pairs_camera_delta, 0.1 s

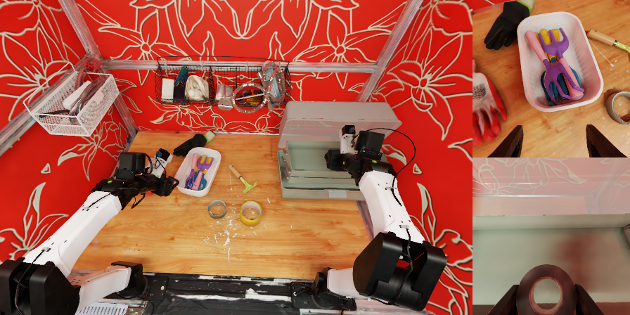R 363 -2 751, 4 -16 99, 100 4 -3, 51. L -249 82 762, 32 0 95, 89 33 -30, 60. Camera 794, -1 -65 -76

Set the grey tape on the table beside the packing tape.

R: position x=-3 y=-7 z=-28 rotation rx=+1.2 ry=-0.2 rz=-0.7 grip=-12 | L: position x=+0 y=+0 z=+0 rotation rx=+0.0 ry=+0.1 rz=+0.0 grip=-1
